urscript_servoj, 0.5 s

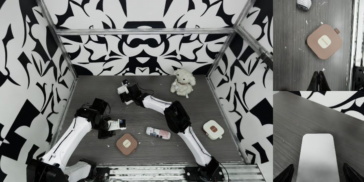R joints 41 148 119 -8 6 5, 526 134 55, 68 45 -58, 56 -83 0, 87. L joints -16 67 55 -67 22 68, 179 184 142, 2 -42 -91, -100 -6 1, 0. Camera -122 67 885, 63 -1 -78, -1 -100 1
servoj([0.7221, 2.5797, 2.0763, -0.1314, 0.1057, 0.0914]) # right
rq_move(8) # right
servoj([-0.2706, 1.1771, 0.9593, -1.1667, 0.3926, 1.1791]) # left
rq_move(255) # left

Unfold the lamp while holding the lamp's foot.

servoj([0.7247, 2.5819, 2.0584, -0.1165, 0.1052, 0.0916]) # right
rq_move(4) # right
